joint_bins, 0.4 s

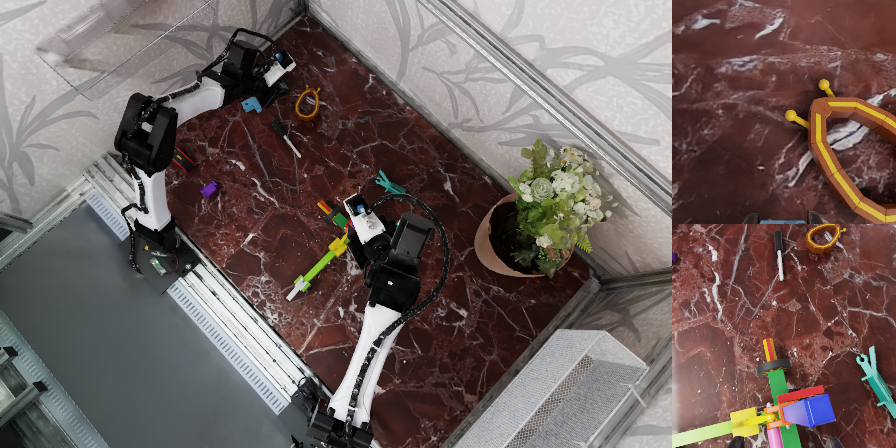R joints 24 100 102 -59 -34 -43, 351 -47 268, 19 70 -69, 97 -23 3, 36. L joints 17 120 79 -10 20 22, 515 398 53, 66 -17 -73, -23 -97 2, 21. Camera 179 -152 1166, 15 15 -98, 71 -70 0

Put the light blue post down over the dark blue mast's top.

128 128 128 128 128 128 98 116 95 86 136 130 130 0
